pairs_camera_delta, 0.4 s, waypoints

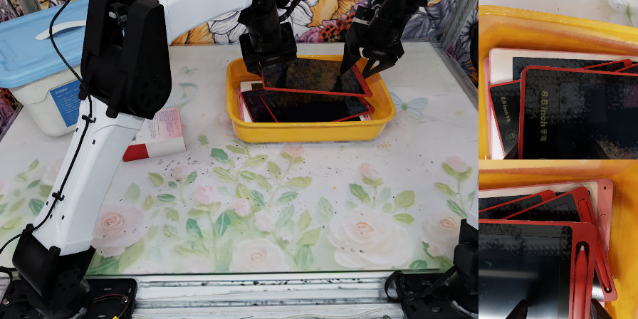R 249 -192 752, -25 53 81, 97 15 20, 50. L 71 -195 744, 21 32 92, 97 -22 -14, 52. Camera 547, -1 -67 -75

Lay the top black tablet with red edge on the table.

R: position x=+7 y=+3 z=-71 rotation rx=+6.9 ry=-6.3 rz=+1.7 grip=-1 | L: position x=+61 y=+10 z=-70 rotation rx=+5.4 ry=+5.0 rz=-2.9 grip=-1
